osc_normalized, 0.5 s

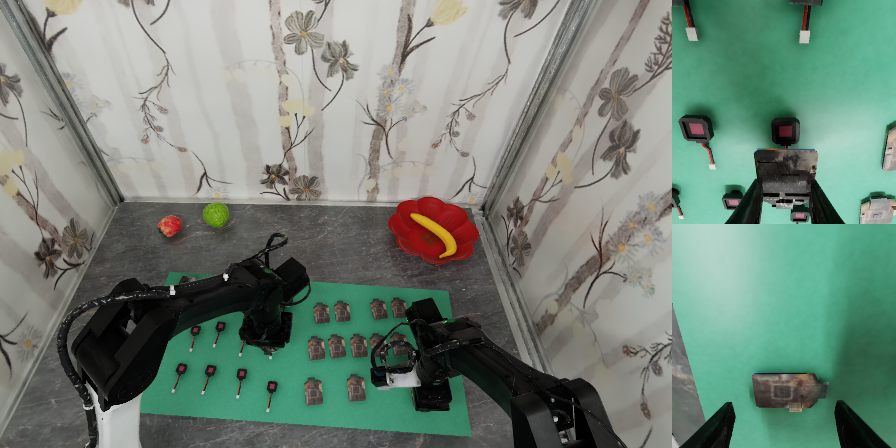R 192 -247 36, -2 -1 -100, 100 5 -2, 70. L 276 88 45, -2 1 -100, -2 -100 -1, 33. Camera -99 -41 874, 67 -1 -74, 3 -100 4

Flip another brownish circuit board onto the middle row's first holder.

[-0.002, 0.002, -0.063, 0.003, 0.006, 0.000, -0.45, 0.077, -0.010, -0.049, 0.005, 0.022, 0.003, 0.53]
